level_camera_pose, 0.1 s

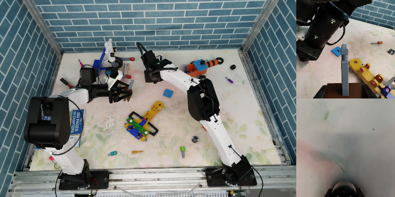R 18 818 625, -7 87 49, 99 0 14, 30. L -101 699 463, 94 28 20, 26 -18 -95, 48. Camera 833, -1 86 51, 100 1 0
R504705406493587549599500514030 L475675366594528520526482405048

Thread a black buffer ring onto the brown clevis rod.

R504704407493587549599500514015 L475675366594528520526482405034
